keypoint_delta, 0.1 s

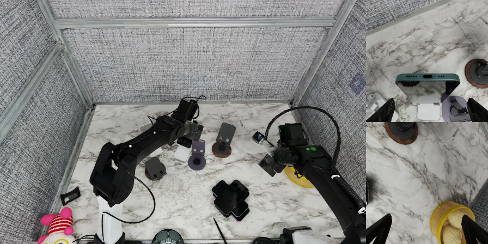R 335 727 438, -2 85 52, 68 -37 63, 91. L 17 735 587, 21 76 62, 92 7 -40, 91. Camera 896, 0 77 64, 100 1 0

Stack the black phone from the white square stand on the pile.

R500500500497501497503498502 L501502509505497503497495507
